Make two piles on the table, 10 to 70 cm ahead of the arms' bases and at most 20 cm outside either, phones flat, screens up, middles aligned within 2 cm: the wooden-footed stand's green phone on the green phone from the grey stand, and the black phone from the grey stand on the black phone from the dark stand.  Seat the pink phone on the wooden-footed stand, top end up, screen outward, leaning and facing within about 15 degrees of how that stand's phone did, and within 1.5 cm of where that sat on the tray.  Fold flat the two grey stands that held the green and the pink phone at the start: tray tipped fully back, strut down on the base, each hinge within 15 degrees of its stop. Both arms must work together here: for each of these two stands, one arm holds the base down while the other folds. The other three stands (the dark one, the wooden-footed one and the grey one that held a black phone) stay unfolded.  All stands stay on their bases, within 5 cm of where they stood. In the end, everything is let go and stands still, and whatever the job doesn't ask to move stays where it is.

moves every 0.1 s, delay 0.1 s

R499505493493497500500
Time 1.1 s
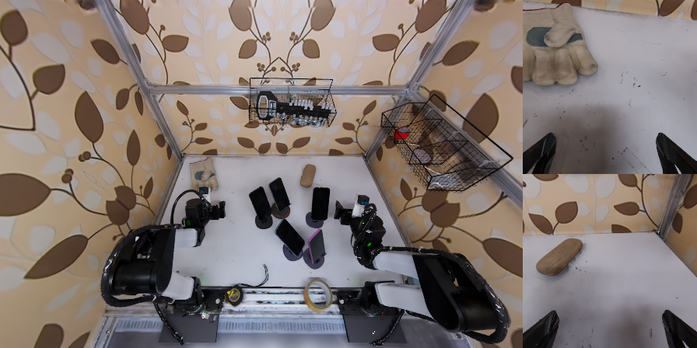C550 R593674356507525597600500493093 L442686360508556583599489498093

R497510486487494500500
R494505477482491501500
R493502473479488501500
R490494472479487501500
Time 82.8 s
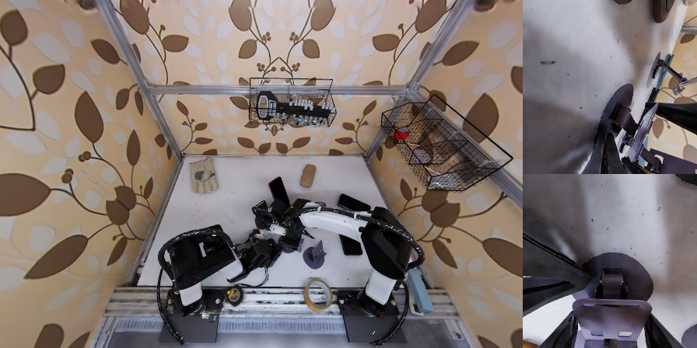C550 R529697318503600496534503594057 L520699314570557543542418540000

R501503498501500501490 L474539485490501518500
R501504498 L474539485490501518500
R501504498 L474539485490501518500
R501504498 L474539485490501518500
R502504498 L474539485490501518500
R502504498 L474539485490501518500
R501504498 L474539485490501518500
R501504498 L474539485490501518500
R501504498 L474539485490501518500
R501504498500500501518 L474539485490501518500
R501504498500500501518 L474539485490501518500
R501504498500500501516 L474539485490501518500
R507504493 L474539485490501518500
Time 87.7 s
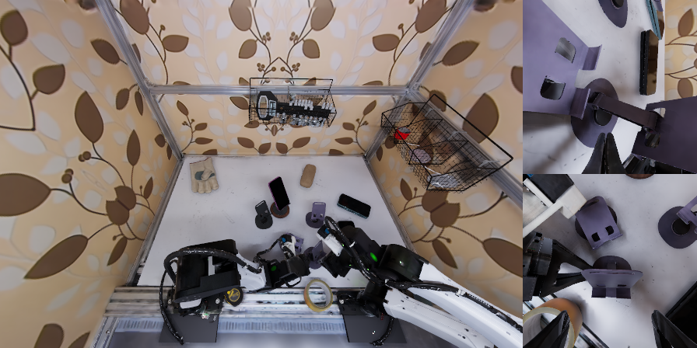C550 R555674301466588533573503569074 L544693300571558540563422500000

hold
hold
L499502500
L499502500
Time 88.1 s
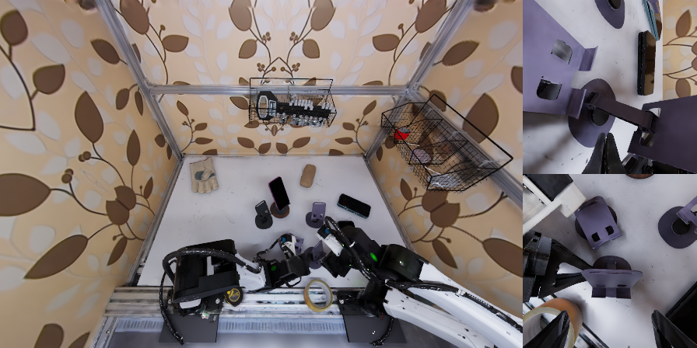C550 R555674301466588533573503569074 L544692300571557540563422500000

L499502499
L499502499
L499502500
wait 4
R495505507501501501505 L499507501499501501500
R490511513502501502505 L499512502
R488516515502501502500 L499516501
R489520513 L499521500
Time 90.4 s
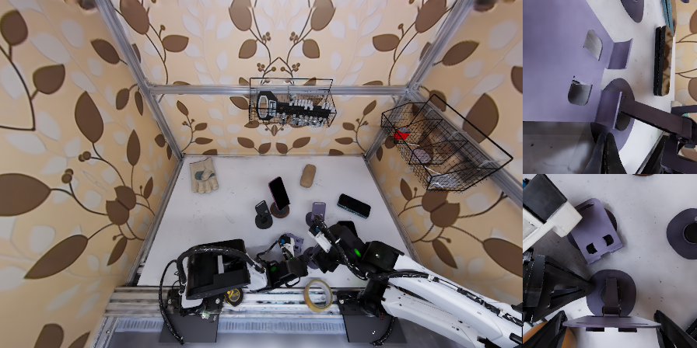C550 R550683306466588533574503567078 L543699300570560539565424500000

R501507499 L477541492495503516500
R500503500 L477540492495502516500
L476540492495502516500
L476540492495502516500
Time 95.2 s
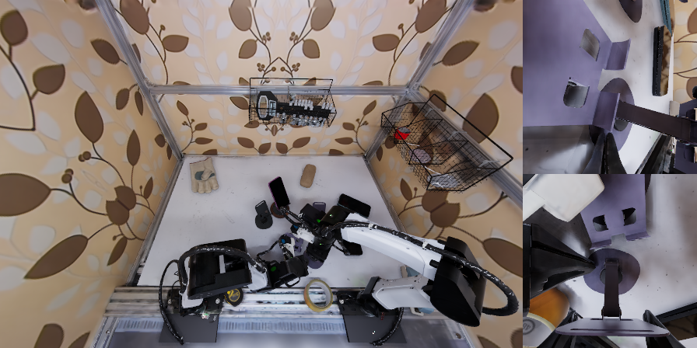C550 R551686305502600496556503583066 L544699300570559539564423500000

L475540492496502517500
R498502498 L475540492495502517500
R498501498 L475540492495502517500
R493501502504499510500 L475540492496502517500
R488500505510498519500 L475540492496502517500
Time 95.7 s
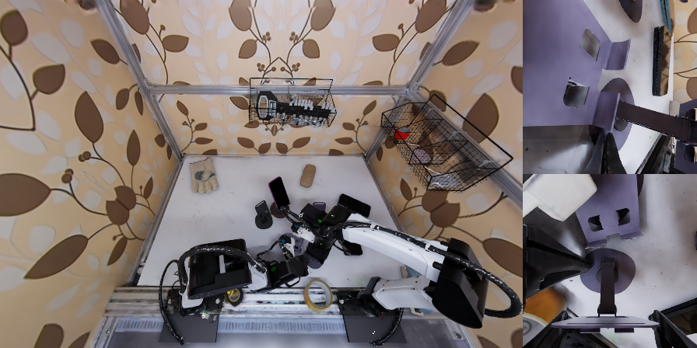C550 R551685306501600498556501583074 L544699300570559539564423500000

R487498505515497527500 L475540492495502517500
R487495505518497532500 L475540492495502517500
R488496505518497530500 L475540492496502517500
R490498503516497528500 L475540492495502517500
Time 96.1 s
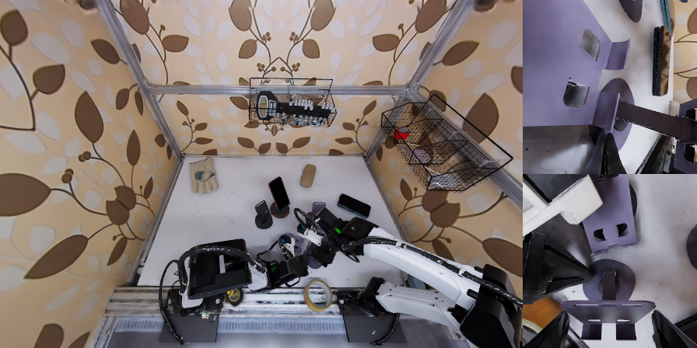C550 R550684306479597512556502583074 L544699300570559539564423500000

R491499502514497523500 L475540492496502517500
R493500502512497520500 L475540492496502517500
R492499502510497517500 L475540492495502517500
R493500502509498515500 L475540492495502517500
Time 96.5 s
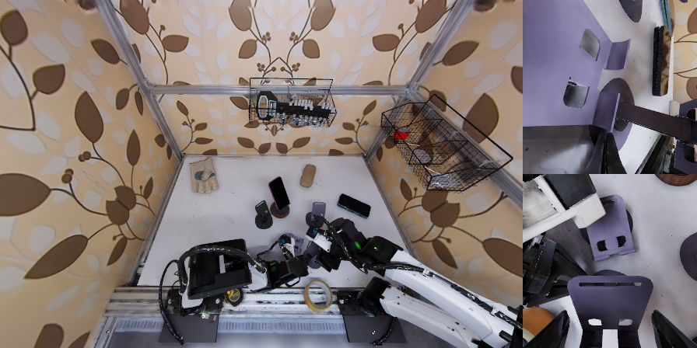C550 R550684306459588525555502583074 L544699300570559539564423500000

R495501501507498512500 L475540492496502517500
R497502501506499510500 L475540492496502517500
R496501502504498507500 L475540492495502517500
R495501501503498505500 L475540492495502517500
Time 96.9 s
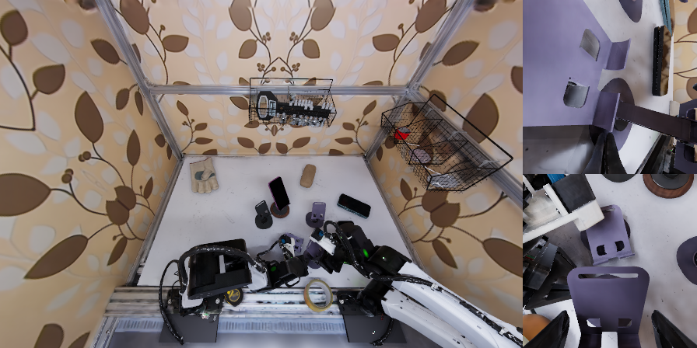C550 R550685306451581531556502583074 L544699300570559539564423500000

R494500501502497504500 L475540492496502517500
R495501501502498503500 L475540492495502517500
R496502501501498503500 L475540492495502517500
R496502501501498503500 L475540492496502517500
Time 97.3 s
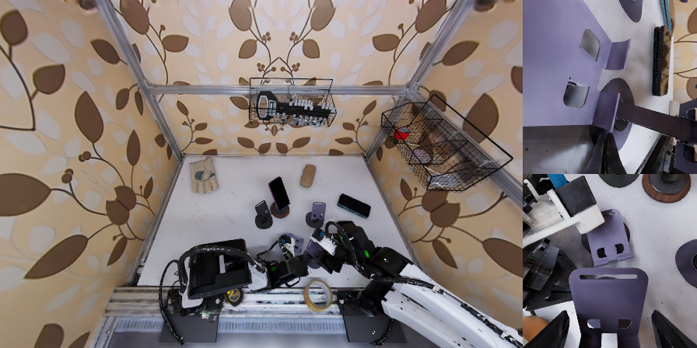C550 R550684307449580532555502583074 L544699300570559539564423500000

R497502501 L475540492496502517500
R497500501 L475540492495502517500
R498499501 L475540492495502517500
L475540492496502517500
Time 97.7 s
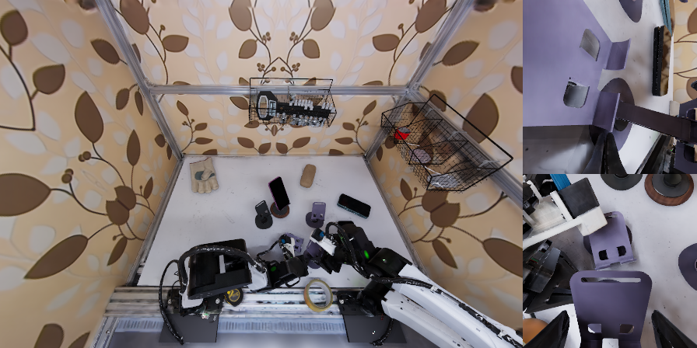C550 R549685307447579532554503584074 L544699300570559539564423500000

L475540492496502517500
L475540492495502517500
L475540492495502517500
R501501499500501499460 L475540492496502517500
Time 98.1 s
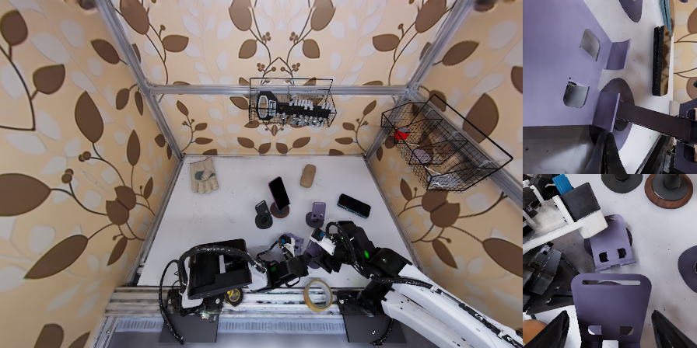C550 R548684307446578532554503584074 L544699300570559539564423500000

R501501499500500499460 L475540492496502517500
R501501499500501499460 L475540492495502517500
R502502500500501499460 L475540492495502517500
R502501500500501499460 L475540492495502517500
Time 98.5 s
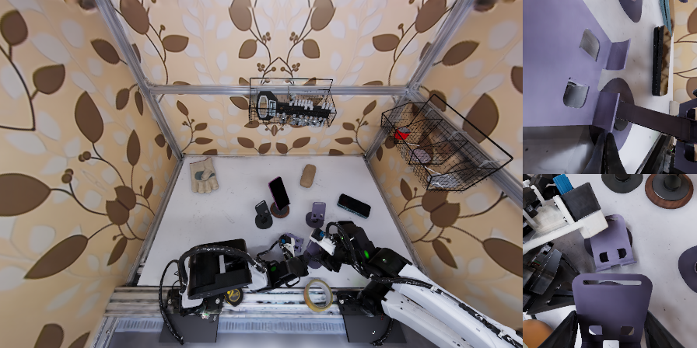C550 R548684307446578532554503584057 L544699300570559539564423500000

R514513489489497483490 L475540492495502517500
R526525478478493467490 L475540492495502517500
R527520478475489461490 L475540492496502517500
R529518478476488460490 L474540492496502517500
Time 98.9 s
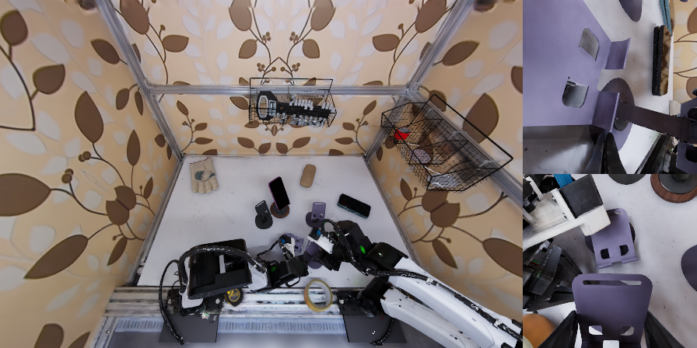C550 R548685307453585524550503586057 L544699300571559539564423500000

R529515479480487463490 L474540492496502517500
R529513480483487465490 L474540492495502517500
R521513483489488479490 L474540492495502517500
R512512486494490494490 L474540492496502517500
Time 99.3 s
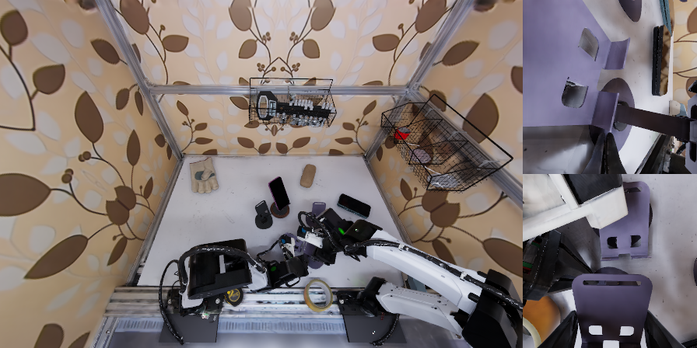C550 R548686306474596507540504592057 L544699300571559539564423500000

R516515483497493504490 L474540492496502517500
R519518479498495510490 L474540492496501517500
R521520478499496511490 L474540492495501517500
R520522476497496510490 L474540492495502517500
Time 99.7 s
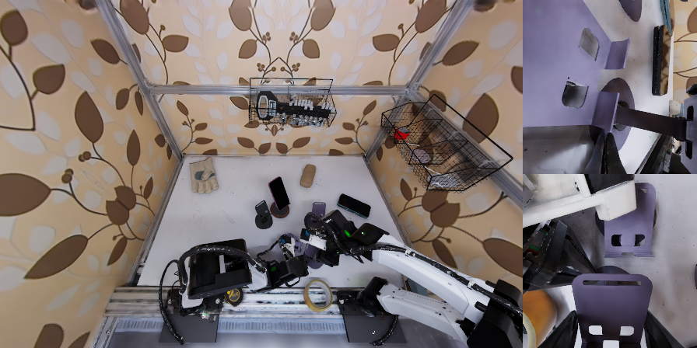C550 R549686305467594509535503594057 L544699300571559539564423500000

R520524475496496508490 L475540492495502517500
R520526473495497508490 L474540492495502517500
R540537464486502488490 L474540492496501517500
R559548454477507468490 L474540492496501517500
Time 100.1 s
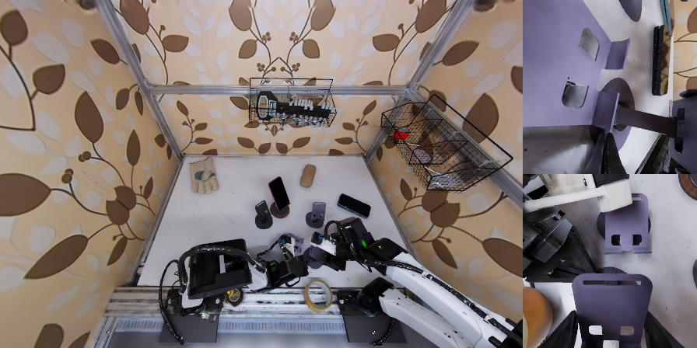C550 R552687304447583517534502594057 L544699300571559539564423500000

R561547454473506456490 L474540492495502517500
R564545453471504449490 L474540492495502517500
R562542457473504448490 L474540492495502517500
R558536461476504452490 L474540492496501517500
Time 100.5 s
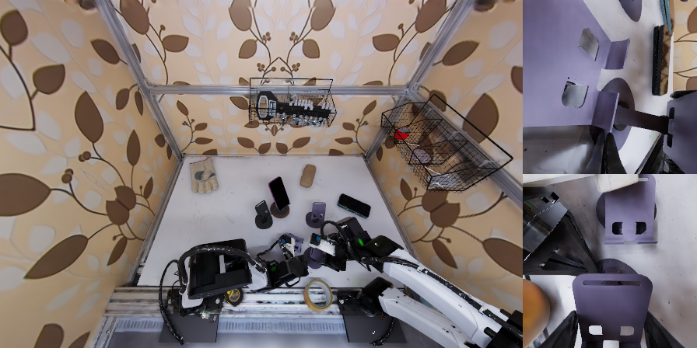C550 R554690304458590512533503594057 L544699300571559539564423500000

R548530466479503459490 L474540492496501517500
R540525470481501465490 L474540492495501517500
R538525472484501471490 L474540492495502517500
R536524473487502477490 L475540492495502517500
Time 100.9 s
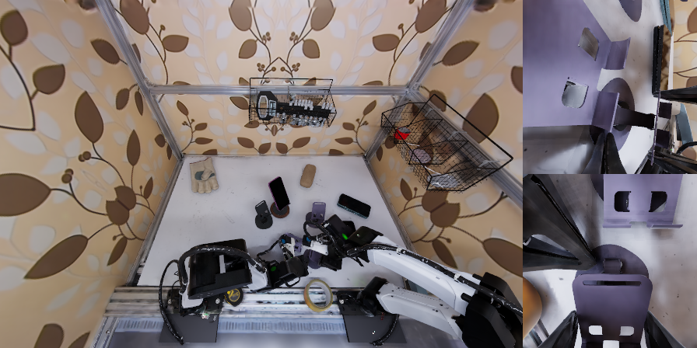C550 R556695303478598505533503594057 L544699300571559539564423500000

R534524473488503482490 L474540492495502517500
R533525472488503483490 L474540492496502517500
R533523472488503484490 L474540492496501517500
R532520473488502484490 L474540492496501517500
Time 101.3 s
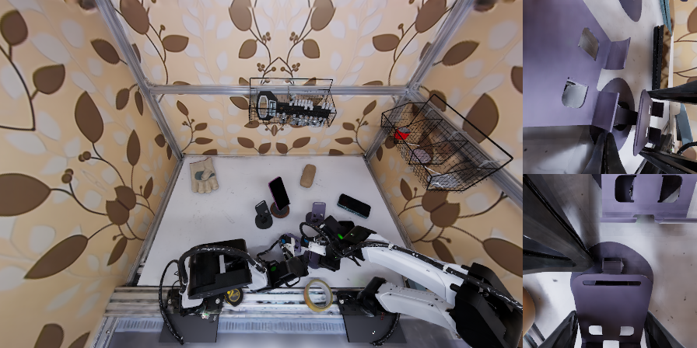C550 R556698303482598504534503594057 L544699300571559539564423500000

R532517473488501484490 L474540492495502517500
R532517473488501484490 L475540492495502517500
R524512480492501489490 L474540492495502517500
R516508487495501495490 L474540492496501517500
R509505494498501499490 L474540492496501517500
R502502500501501504490 L474540492495501517500
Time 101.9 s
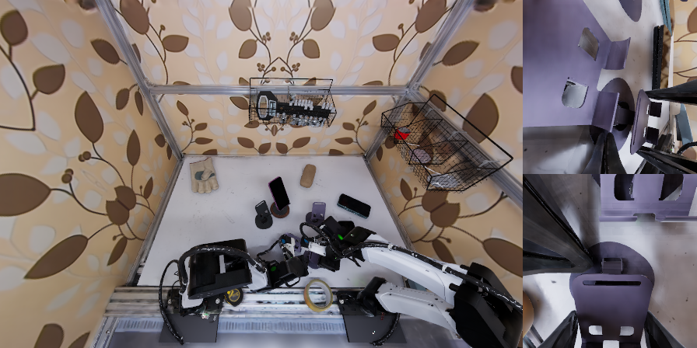C550 R557698303481598504534503594057 L544699300571559539564423500000

R502502499 L474540492495502517500
R503502498 L474540492495502517500
R503502499 L474540492495502517500
R503502499 L474540492495501517500
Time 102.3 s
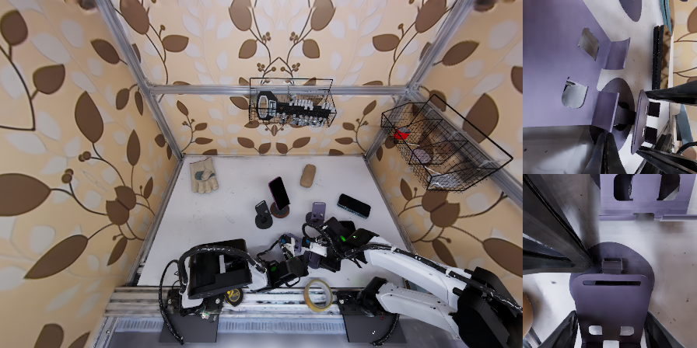C550 R556699303478597505534503594057 L544699300571559539564423500000

R503502499 L474540492496501517500
R503502499 L474540492496501517500
R503502499 L474540492495502517500
R503502499 L474540492495502517500
R503502499499500499518 L474540492495502517500
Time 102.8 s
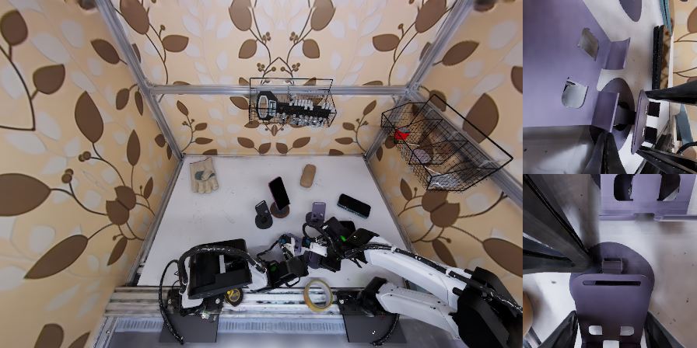C550 R557699303478597505534503594057 L544699300571559539564423500000

R503502499499501499518 L474540492495502517500
R503501499499501499516 L474540492496501517500
L474540492496501517500
R498498499 L474540492496501517500
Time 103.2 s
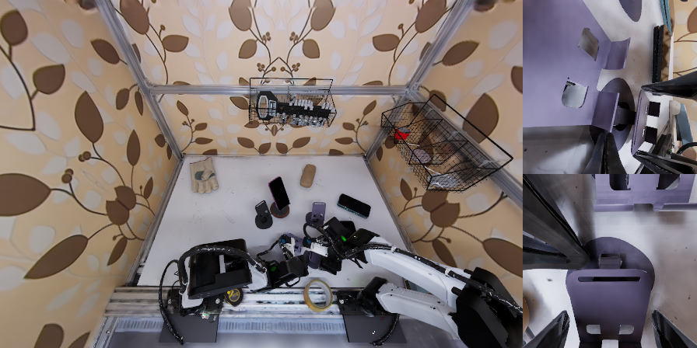C550 R558699303479598505535503594074 L544699300571559539564423500000

R499498499 L474540492495502517500
R499498499 L488517496498501507500
L501494500500500498500
R504487496498498498500 L491490497500500500500
R508476494496498497500 L480486493499501503500
R509461499496499497500 L471476491499502503500
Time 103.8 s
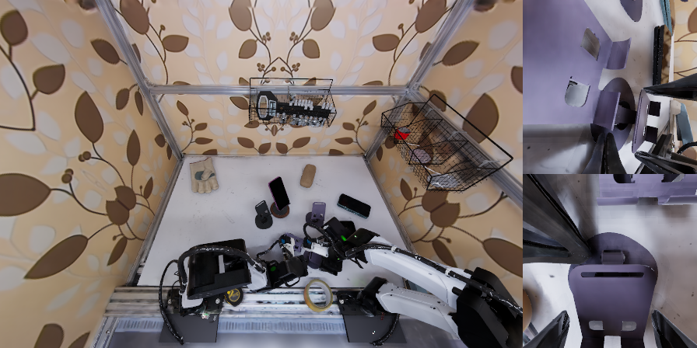C550 R559698302481598503535504594074 L542699300570560539565424500000

R510453503496500498500 L471466490498503501500
R506454501497501499500 L476463494499502497500
R502459497497501499500 L479467498500500496500
R498466493500499501500 L485478496
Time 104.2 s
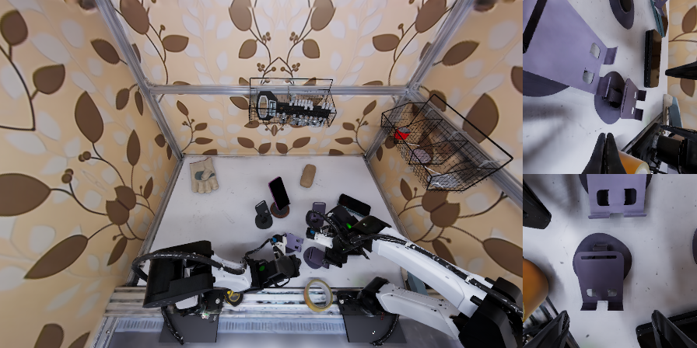C550 R559684305481598503537504593074 L533688298570561537565424500000

R496469493502498503500 L492485493502499498500
R496480493502497503500 L498490494
R497487495501498502500 L499493497
R498494497 L500493500
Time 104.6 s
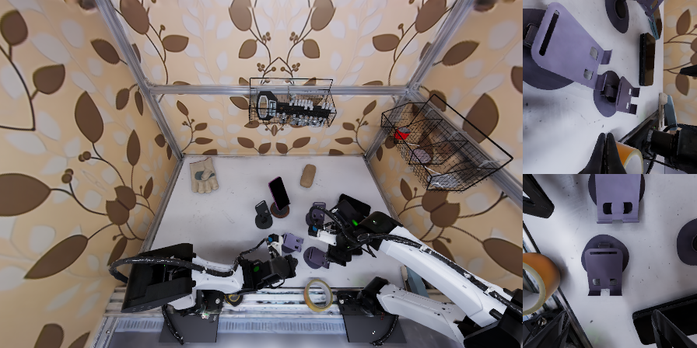C550 R559676304480598505536503593074 L530685296570561538566425499000

R497496498 L501492501500499497500
R496496499 L502491500500499496500
R496495500 L502491500500499496500
R496496500 L502491501500499496500
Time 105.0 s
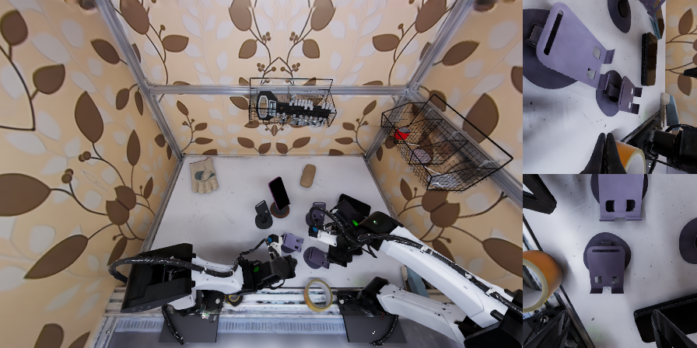C550 R559676304481598504536503593074 L530685296570561538566425499000

R497497500 L502493500500499497500
R498498499 L502495500
R499499500 L502497500
R499499500 L502498500
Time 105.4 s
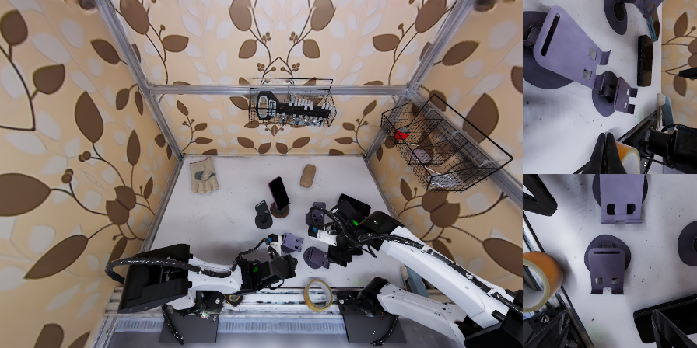C550 R559676304480598504535503594074 L530684296570560539565424500000

L502498500
hold
hold
hold
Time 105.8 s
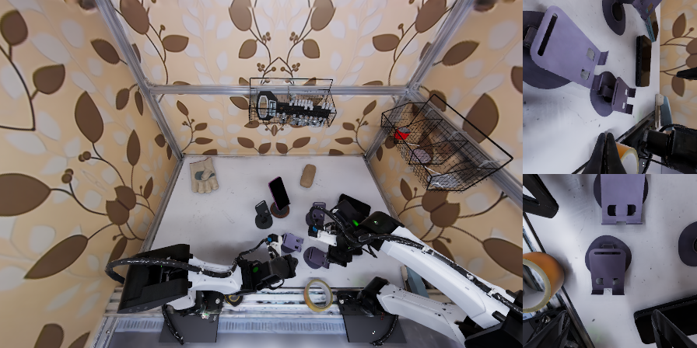C550 R558675304479598504535504594074 L530683296571559539564423500000

L492496501500501502540
L484492502500501503540
L478487503499501504540
L474489503499502506540
L477490505499502505540
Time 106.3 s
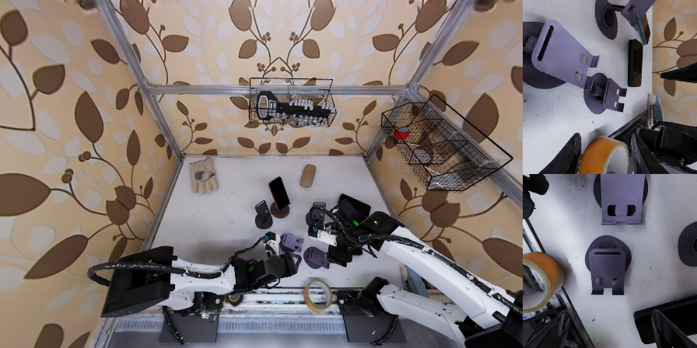C550 R558675304479598504535504594074 L528677297573556539561421500055

L480491505500502504528
L486499501500502504512
L491507499499503505500
L494512498499503506500
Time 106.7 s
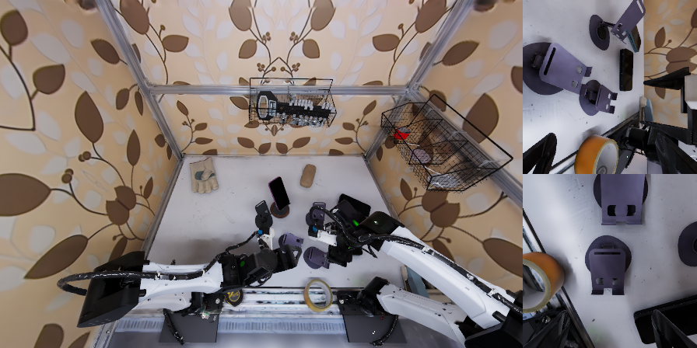C550 R558675304479598504535504594074 L523670299574554541559419500092

L495512498499503506500
L495511498499502505500
L496510499499502505500
L497508499499502504500
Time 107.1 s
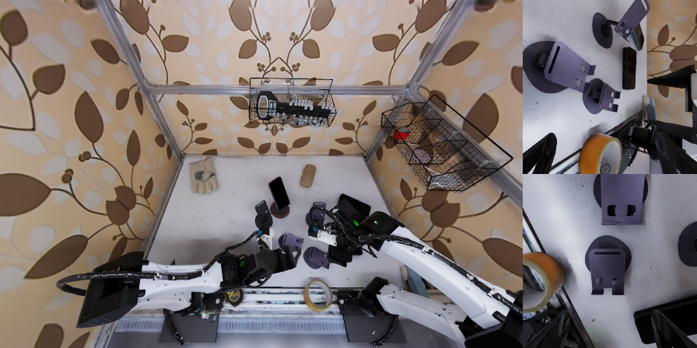C550 R558675304479598504535504594074 L523671299573556540561421500092

L498506499500501503500
L499504499
L500503499
L500502500
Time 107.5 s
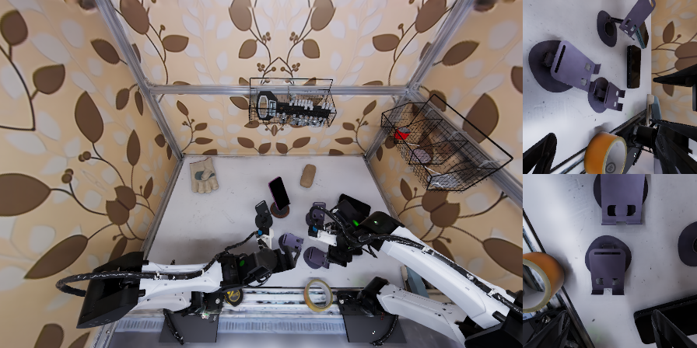C550 R558675304479598504535504594074 L522673299572558539563422499092

hold
hold
hold
hold
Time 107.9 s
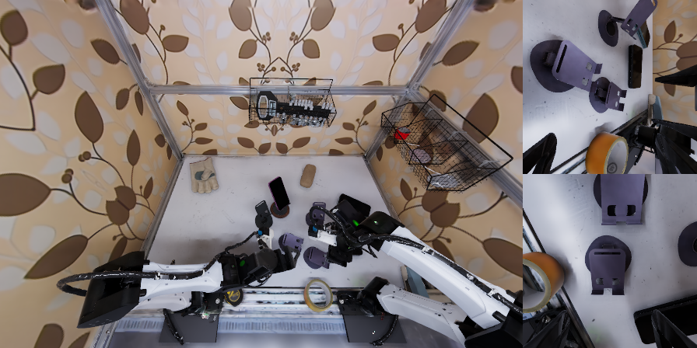C550 R558675304479598504535504594074 L522673299571559539564423499092

hold
hold
hold
hold
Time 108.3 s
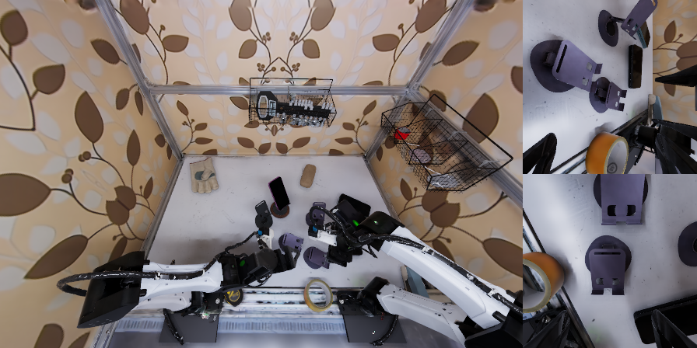C550 R558675304479598504535504594074 L522673299571559539564423499092

hold
hold
hold
hold
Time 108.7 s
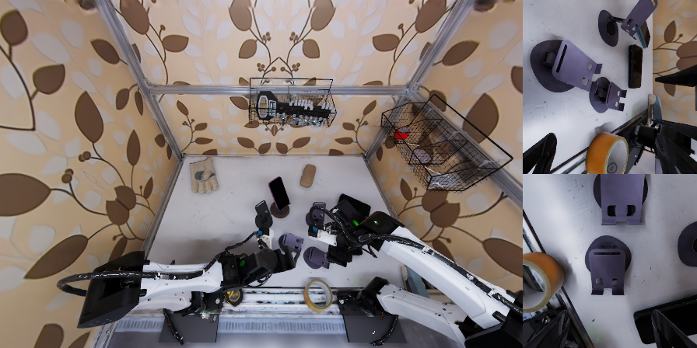C550 R558675304479598504535504594074 L522673299571559539564423499092

hold
hold
hold
hold
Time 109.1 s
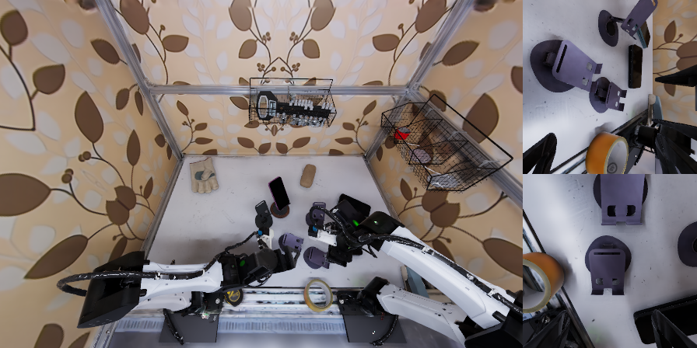C550 R558675304479598504535504594074 L522673299571559539564423499092

done
